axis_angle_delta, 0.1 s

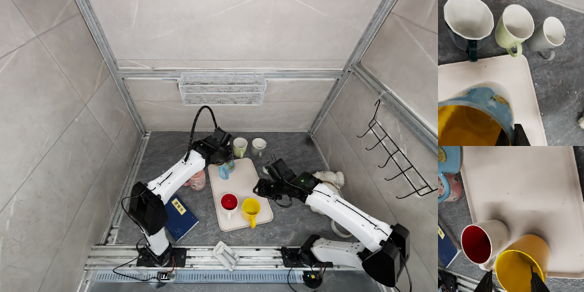R 224 -108 175, 31 39 -87, -4 -91 -42, 35. L 376 24 225, 50 -37 -78, -4 -91 41, 7. Camera -116 68 891, 64 0 -77, 0 -100 0

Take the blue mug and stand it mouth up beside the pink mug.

right position: -2.8 -1.8 -2.5; rotation: -0.96 0.24 0.15 16.5; gripper: 3.4
left position: 0.3 0.5 -3.4; rotation: 0.93 0.35 0.02 17.1; gripper: 0.0
